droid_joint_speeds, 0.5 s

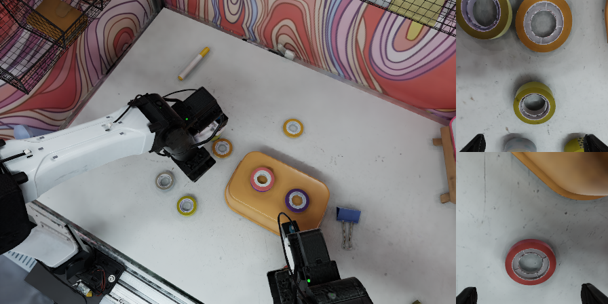R joints 41 83 50 -50 0 -1, 193 -139 53, 9 7 -99, 65 -76 1, 81. L joints -21 99 70 -54 -2 -1, 316 188 74, 13 -2 -99, -33 -94 -2, 75. Camera 142 -12 742, 32 18 -93, 47 -88 -1

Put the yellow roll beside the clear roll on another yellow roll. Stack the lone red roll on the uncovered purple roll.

[0.00, 0.00, 0.00, 0.00, 0.00, 0.00, 0.11, 0.00, 0.01, -0.01, 0.01, 0.01, 0.01, 0.17]
